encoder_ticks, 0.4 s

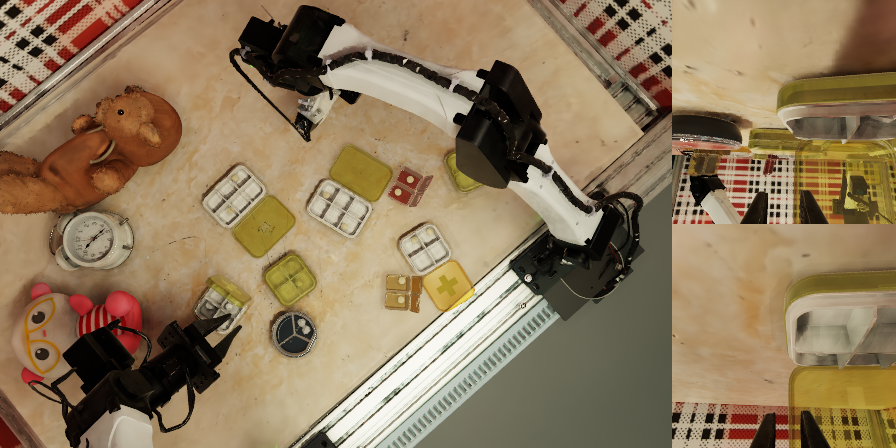R joints 22 140 126 -83 33 -77, 450 -220 64, 9 -54 -84, 98 19 -2, 17. L joints 4 96 53 -52 46 -85, 259 202 63, -1 -73 -69, 100 1 -3, 17. Camera 218 17 862, 7 -5 -100, -65 -76 0
2294,3646,3483,1101,2422,1168,17,2096,3140,2651,1451,2569,1083,17

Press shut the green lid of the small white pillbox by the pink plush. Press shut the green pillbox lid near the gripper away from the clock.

2222,3515,3440,1188,2308,1063,4,2039,3041,2727,1396,2439,1062,5
